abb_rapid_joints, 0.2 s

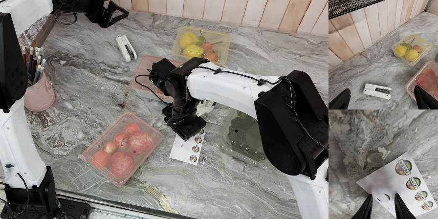R joints 51 130 98 -59 0 90, 269 26 15, -1 -1 -100, -63 -77 1, 35. L joints 8 111 90 -22 41 30, 521 263 210, 64 -58 -51, -67 -74 1, 92. Camera -111 6 720, 53 10 -84, 19 -98 1
T_ROB_R: MoveAbsJ [51.2,129.5,98.4,-59.2,-0.1,90.0], vmax, fine, tool0;
T_ROB_R: g_MoveTo 34.6;
T_ROB_L: MoveAbsJ [8.0,110.8,90.3,-22.4,41.4,30.4], vmax, fine, tool0;
T_ROB_L: g_MoveTo 91.5;

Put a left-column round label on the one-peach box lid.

T_ROB_R: MoveAbsJ [51.2,130.0,98.2,-58.7,0.0,90.0], vmax, fine, tool0;
T_ROB_R: g_MoveTo 33.5;
T_ROB_L: g_MoveTo 92.2;
